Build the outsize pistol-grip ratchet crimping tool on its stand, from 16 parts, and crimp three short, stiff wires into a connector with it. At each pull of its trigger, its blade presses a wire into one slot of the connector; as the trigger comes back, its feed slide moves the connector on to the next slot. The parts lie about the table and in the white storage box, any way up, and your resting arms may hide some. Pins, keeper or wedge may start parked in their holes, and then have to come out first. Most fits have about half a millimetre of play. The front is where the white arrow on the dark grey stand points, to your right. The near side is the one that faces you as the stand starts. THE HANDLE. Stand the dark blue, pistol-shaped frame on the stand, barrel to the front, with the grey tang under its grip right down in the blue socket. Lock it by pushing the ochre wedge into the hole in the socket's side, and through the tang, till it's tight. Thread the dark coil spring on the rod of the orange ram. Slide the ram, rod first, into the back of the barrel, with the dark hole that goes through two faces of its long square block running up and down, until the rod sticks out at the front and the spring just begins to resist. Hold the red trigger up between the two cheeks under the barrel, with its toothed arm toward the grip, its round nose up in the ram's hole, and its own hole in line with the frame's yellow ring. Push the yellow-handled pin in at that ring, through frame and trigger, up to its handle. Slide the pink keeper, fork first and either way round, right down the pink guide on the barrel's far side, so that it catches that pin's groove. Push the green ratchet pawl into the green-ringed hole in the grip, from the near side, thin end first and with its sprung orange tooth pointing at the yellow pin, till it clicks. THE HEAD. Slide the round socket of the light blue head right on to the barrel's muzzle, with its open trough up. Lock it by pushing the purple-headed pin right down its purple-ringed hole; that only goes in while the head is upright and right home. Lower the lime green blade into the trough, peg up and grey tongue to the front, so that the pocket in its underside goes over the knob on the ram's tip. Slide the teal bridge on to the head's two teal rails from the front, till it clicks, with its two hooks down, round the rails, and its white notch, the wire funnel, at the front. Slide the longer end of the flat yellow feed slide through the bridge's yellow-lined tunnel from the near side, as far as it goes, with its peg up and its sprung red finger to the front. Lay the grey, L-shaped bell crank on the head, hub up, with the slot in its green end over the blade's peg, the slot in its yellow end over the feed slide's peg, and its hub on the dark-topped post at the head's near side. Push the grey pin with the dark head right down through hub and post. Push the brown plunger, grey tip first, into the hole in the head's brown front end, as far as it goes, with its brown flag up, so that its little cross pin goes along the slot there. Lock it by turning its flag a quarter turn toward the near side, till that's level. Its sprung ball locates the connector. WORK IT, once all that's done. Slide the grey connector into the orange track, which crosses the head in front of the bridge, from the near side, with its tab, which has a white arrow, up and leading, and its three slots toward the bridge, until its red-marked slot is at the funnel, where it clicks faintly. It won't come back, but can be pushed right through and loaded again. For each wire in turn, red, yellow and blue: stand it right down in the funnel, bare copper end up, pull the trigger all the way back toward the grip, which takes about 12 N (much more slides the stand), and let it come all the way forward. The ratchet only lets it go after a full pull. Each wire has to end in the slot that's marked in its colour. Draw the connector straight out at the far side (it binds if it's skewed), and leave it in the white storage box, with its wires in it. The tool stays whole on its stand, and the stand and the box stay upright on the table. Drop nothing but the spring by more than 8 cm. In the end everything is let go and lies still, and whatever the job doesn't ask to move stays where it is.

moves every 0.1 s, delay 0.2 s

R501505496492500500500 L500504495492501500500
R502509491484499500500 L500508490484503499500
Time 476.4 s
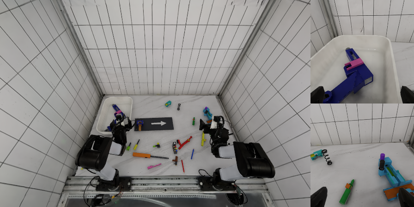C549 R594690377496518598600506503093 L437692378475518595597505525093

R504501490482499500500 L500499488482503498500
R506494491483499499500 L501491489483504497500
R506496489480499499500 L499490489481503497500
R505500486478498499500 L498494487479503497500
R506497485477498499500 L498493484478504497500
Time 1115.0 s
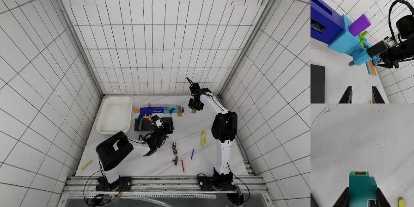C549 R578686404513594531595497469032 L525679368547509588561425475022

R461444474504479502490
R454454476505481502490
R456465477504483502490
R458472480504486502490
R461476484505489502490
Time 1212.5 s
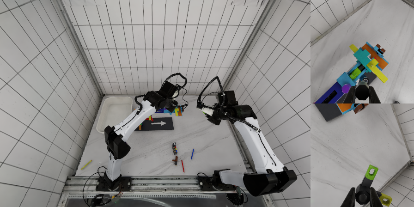C549 R579655362488583554547457577018 L527652380538575555577507436014

L501502498
hold
hold
hold
hold
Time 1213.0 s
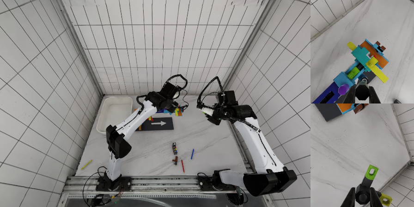C549 R579655362488583554547457577018 L527653380538576553576507436014

hold
hold
hold
L500498501
L500498501
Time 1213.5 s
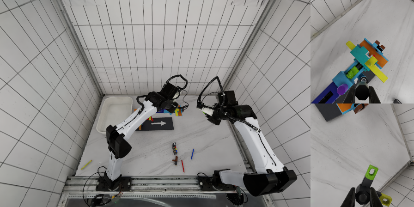C549 R579655362488583554547457577018 L527654380538576553576507435014

L500497501
L498492499499500500490
L497486497498500501490
R487501504497503503490 L487480489498497501490
R473501509494506506490 L476480482498495502490
R462501513492509509490 L467483474496492503490
R471497510494509509490 L469481476498493501490
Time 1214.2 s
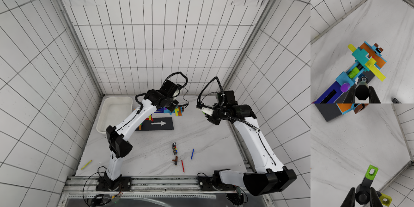C549 R574656364486585551548461578018 L525650378537577552576507436014

R473496509494510508490 L464474479500491500490
R470494509493509508490 L459476481500491500490
R460494512492507509490 L454477483499490501490
R470497508493506507490 L462483487499491501490
R471499506492507507490 L457486493499489501490
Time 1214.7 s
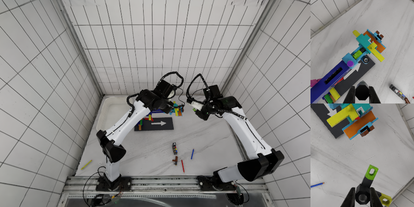C549 R561656369482587545556471578018 L516642369535578552579506439014

R468497506492507508490 L453490496499488501490
R458495510491506509490 L446491496499487501490
R468498506492505508490 L457490497500489500490
R469500505491505508490 L458492502500490499490
R468500503490505508490 L457498508500490499490
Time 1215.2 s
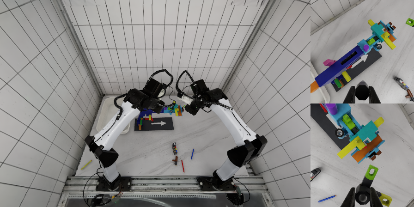C549 R548656375478589540562481576018 L502639368530578555584505447014

R460497508490504509490 L451504513499490500490
R460499508491503508490 L454505518500491499490
R465500507492503507490 L461503521502493498490
R470499506493503506490 L466504523503494498490
R478498502494503505490 L476501519504496498490
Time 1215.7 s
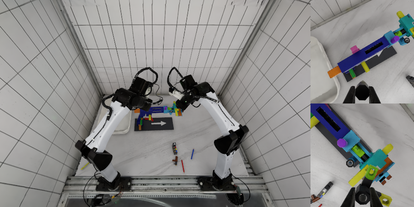C549 R535656381472590534565492575018 L484642373521580556591505459014

R486505497494502503490 L481501517504496498490
R493512491493502501490 L484500515503497498490
R495514491494501501490 L483501514502496498490
R495513492495500501490 L484501513502496499490
R494506494497500502490 L487504511501497500490
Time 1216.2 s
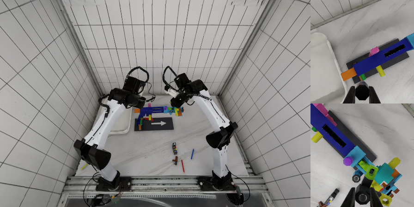C549 R530660383472592529567498574018 L475646380518580557593504464014

R493497495500500503490 L490505510
R493496495500500503490 L490505510500498500490
R494497494500500503490 L491506510
R495496495500500503490 L491507510499497500490
R495496494500500503490 L491508511499497500490
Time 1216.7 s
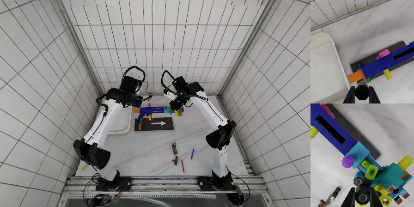C549 R529664382473592527567499574018 L472647382517579558594504466014

R495492495501500504490 L492508509
R496492494500500503490 L494506508
R496492494500500503490 L495505506
R496492494500500503490 L496504505
R496492494500500503490 L496504505
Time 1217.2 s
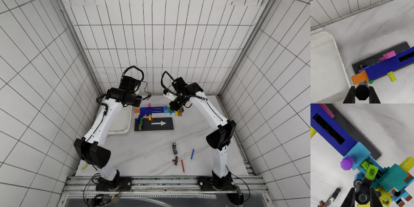C549 R529665382473592527568499574018 L471648383516580558594504467014

R496492494500500503490 L496503505
R496492494 L497503504
R497493495 L498502503
R499494496
R501497498
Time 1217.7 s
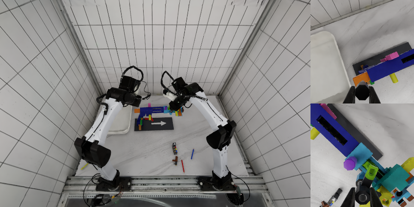C549 R528664381471592526568501574018 L470649384516580558595504468014

hold
R502502501
R502502501
R502501501
R502502501
R502502501
R501502501
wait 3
R500504501
R500506502501499499490
R500506502
R499501503
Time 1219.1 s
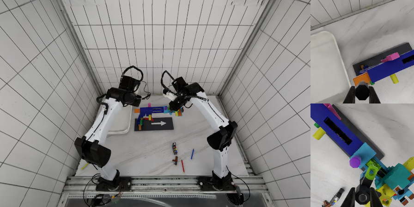C549 R528664380470592525567501574018 L470649384516580558595504469014

R499498503
R500499503
R500498503
R500498503
R500499502
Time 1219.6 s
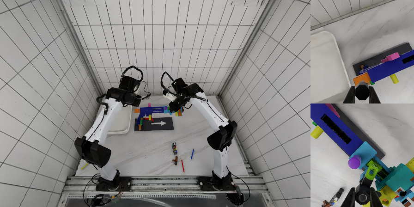C549 R527665381470592526568501574018 L470649384516580558595504469014

R500498502
R500498501
R500497501
R500497500
R500497500
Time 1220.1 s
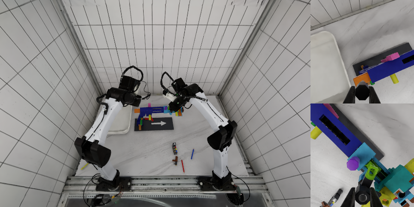C549 R527665381470592527567500574018 L470649384516580558595504469014

R500497500
R500498500
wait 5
R499501500
R499502500
R499502500
R500503500
R501505500
R502506500
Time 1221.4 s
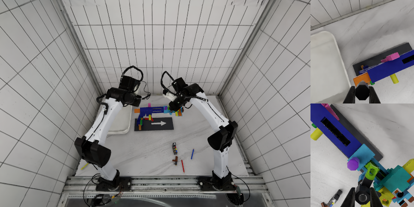C549 R527664382470591528567500574018 L470649384516580558595504469014

R501506500
R500505499
R499504499
R498504498
R500506499
R501508500
R501507500
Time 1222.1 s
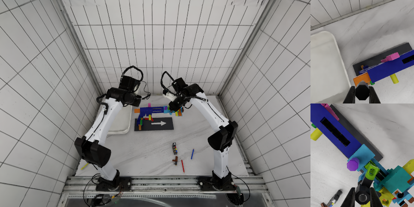C549 R527665382470591527567500574018 L470649384516580558595504469014

R500504500
R500502500
R500502499
R500502499
R500502499
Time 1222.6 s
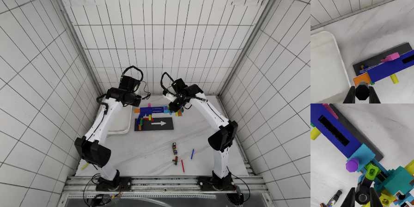C549 R527666382470591527567500574018 L470649384516580558595504469014

R501502499
R501502499
R500502499
hold
hold
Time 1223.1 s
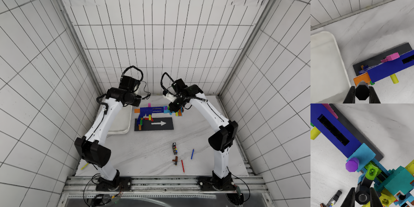C549 R527666381470591527567500574018 L470649384516580558595504469014

hold
R499502500
R498504501500500501490
R499506500
R499506500500499500490
R498502500
R498502500
R499502500
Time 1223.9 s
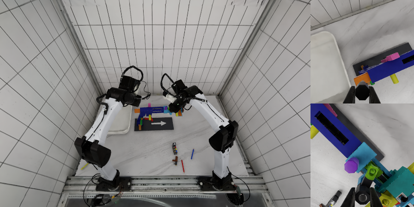C549 R528668381470591527567500575018 L470649384516580558595504469014

R498502500
R498502500
R499502500
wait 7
R500501500
hold
R500500500500500500515
R500500500500500500515
R500500500500500500513
hold
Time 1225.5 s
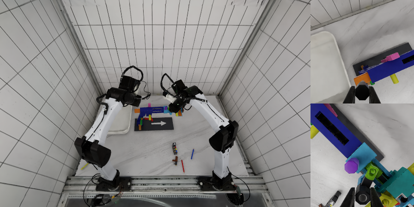C549 R528668381470592527566500575032 L470649384516580558595504469014

R500498501
R500498501
R500498501
R500498501
R500498501
R500498500
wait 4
R505491495499500499500
R511483489497500499500
R511477490498501499500 L514495497500503500490
R510477491499501500500 L528490494500505500490
R510481493499501500500 L538487491500507501490
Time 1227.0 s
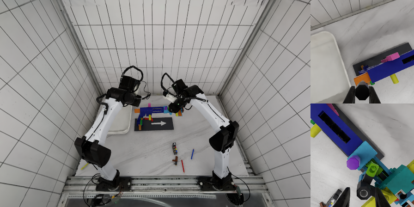C549 R528663380469591528566499575032 L471648385516580558595504468014

R521488494500504500500 L545490489499508501490
R532492495502508500500 L542493490499507501490
R540494495503511501500 L539495493499505501490
R530491498504509501500 L526499495499502502490
R530490500505510502500 L527500495499503501490
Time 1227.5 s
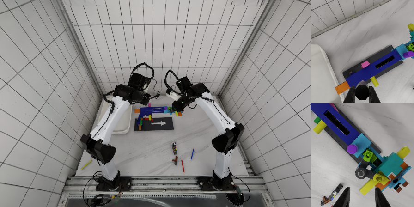C549 R537659377470591530570499571032 L490642383526578557589504455014

R534495499504511501500 L531501494499504501490
R544501495502513500500 L539499495500505501490
R535498498503511500500 L531501495500504501490
R533495498504511500500 L531504495500504501490
R535496497504511501500 L532505495500504501490
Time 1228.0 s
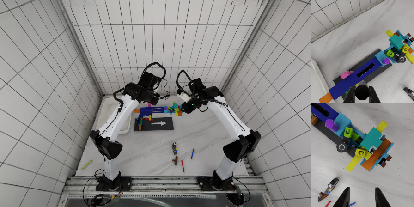C549 R549657375472589536577499563032 L503640381531577556585504447014

R542499494503513500500 L539503497501505500490
R535498497502511500500 L532504496501504500490
R533496497503511501500 L532508496500504501490
R535499496503511501500 L533509496500504501490
R541501493502512501500 L538509498501505500490
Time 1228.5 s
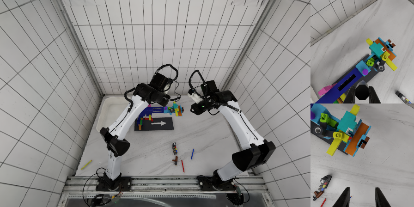C549 R561655373475587543584497554032 L516641380536576554580505440014

R531498495502510501500 L530511496500504501490
R524497497503507501500 L518514496
R521500497502506501500 L508512499
R521503497500506501500 L505511500
R520501497501506500500 L504506500
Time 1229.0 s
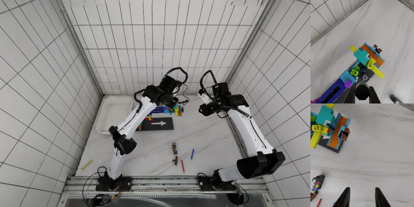C549 R575655370481586548591497542032 L527647380538578550576505435014

R515501498501504500500 L503497500503499497490
R513502497500504500500 L502492499504499496490
R512501498500503500500 L501488497504499496490
R511501498500503500500 L502487496505499496490
R511502497500503500500 L502488496504499496490
